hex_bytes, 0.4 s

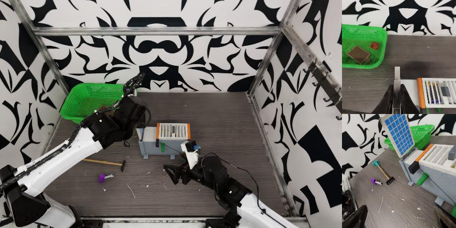R 20 692 312, -77 32 56, 64 36 68, 89. L -130 589 465, 2 58 81, 100 -3 0, 9. Camera 884, 1 79 62, 100 -1 0

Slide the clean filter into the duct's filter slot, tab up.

8008008008008008000007A882586C8237C4835FFF
